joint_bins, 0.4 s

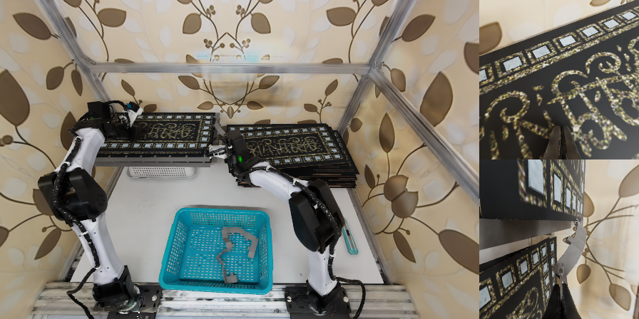R joints 35 115 88 5 17 -77, 512 -3 223, 89 27 -36, 38 -1 92, 1. L joints 15 127 123 -45 32 30, 574 359 223, 68 -38 -63, -49 -87 0, 0. Camera -56 -58 798, 64 1 -77, 1 -100 -1

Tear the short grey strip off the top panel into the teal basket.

112 121 177 70 106 118 0 128 128 128 128 128 128 0
